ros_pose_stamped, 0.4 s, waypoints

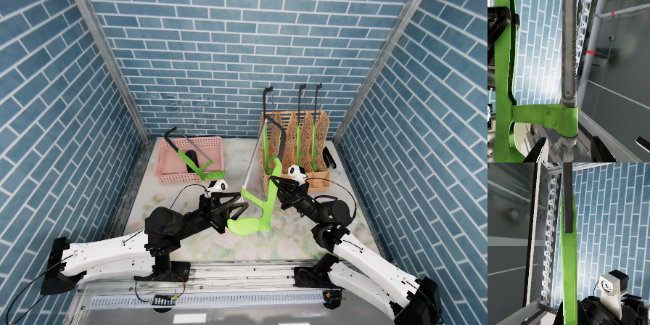R 185 -69 392, 37 83 42, 8 42 -90, 8. L 91 27 429, 24 -84 48, 17 53 83, 38. Camera -148 34 882, 63 -2 -78, 3 -100 5
right_pose: {position: {x: 0.1853, y: -0.0692, z: 0.3922}, orientation: {x: -0.520, y: 0.140, z: -0.133, w: 0.832}}
right_gripper: {position: 0.0078}
left_pose: {position: {x: 0.0906, y: 0.0275, z: 0.4294}, orientation: {x: 0.486, y: 0.148, z: -0.016, w: 0.861}}
left_gripper: {position: 0.0378}

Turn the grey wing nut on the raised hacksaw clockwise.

right_pose: {position: {x: 0.1845, y: -0.0699, z: 0.3938}, orientation: {x: -0.519, y: 0.138, z: -0.134, w: 0.833}}
right_gripper: {position: 0.0000}
left_pose: {position: {x: 0.0905, y: 0.0284, z: 0.4314}, orientation: {x: 0.484, y: 0.149, z: -0.012, w: 0.862}}
left_gripper: {position: 0.0343}
